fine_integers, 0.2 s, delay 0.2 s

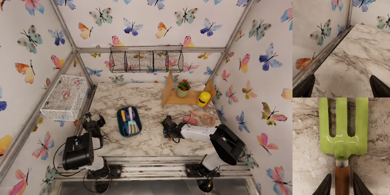R 243 -122 26, 37 4 -93, 10 -100 0, 35. L 325 425 101, 85 43 -30, 45 -89 2, 93. Camera -110 51 902, 62 -1 -79, -1 -100 0
24349,-12243,2607,-30578,-1466,-5938,3539,32540,42547,10108,-22712,-5607,-16739,9320

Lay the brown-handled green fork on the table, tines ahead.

24427,-12180,1936,-30665,-1506,-5835,3608,32540,42546,10108,-22712,-5626,-16764,9320
